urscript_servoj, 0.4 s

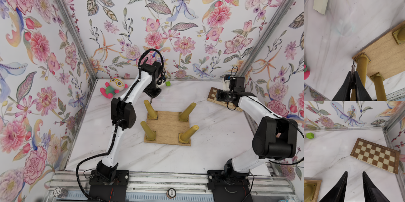R joints -5 92 65 -21 0 -1, 434 -339 158, 68 -4 -73, -8 -100 -1, 35. L joints -27 137 142 -86 0 16, 432 81 154, 15 -6 -99, -68 -73 -6, 9. Camera -148 75 858, 61 1 -79, 0 -100 -1
servoj([-0.0878, 1.5985, 1.1316, -0.3594, -0.0075, -0.0098]) # right
rq_move(160) # right
servoj([-0.4752, 2.3846, 2.4809, -1.5061, -0.0079, 0.2867]) # left
rq_move(230) # left

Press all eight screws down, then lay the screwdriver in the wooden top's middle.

servoj([-0.0832, 1.5930, 1.1237, -0.3465, 0.0074, -0.0045]) # right
servoj([-0.4739, 2.3966, 2.5004, -1.5270, -0.0068, 0.2910]) # left
rq_move(255) # left
